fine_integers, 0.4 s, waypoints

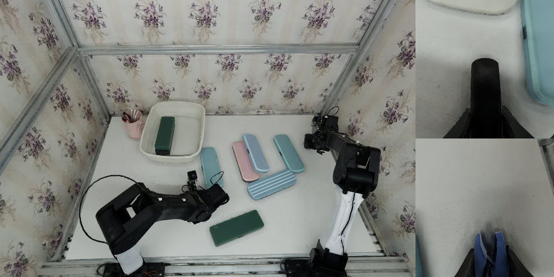R 541 -443 18, 58 -7 -81, -13 -99 -1, 32. L 275 109 24, 68 18 -71, 24 -97 -1, 29. Camera -147 67 878, 64 -2 -77, -2 -100 1
54112,-44308,1831,29496,-1973,9588,3217,27512,10876,2390,-27957,-3276,-11450,2873

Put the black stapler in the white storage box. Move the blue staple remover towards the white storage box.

54057,-44208,4066,29494,-1972,9591,0,27493,10922,4367,-27951,-3281,-11455,0
